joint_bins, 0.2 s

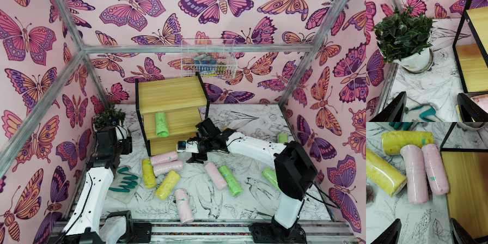R joints 42 106 76 -28 -23 -50, 299 51 121, 10 63 -77, 98 8 19, 65. L joints 6 58 44 -24 -5 7, 322 354 205, 78 17 -61, 11 -99 -13, 67. Camera -129 66 867, 64 1 -77, 0 -100 -1

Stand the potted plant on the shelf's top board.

130 132 133 126 125 125 185 135 134 131 128 133 134 194
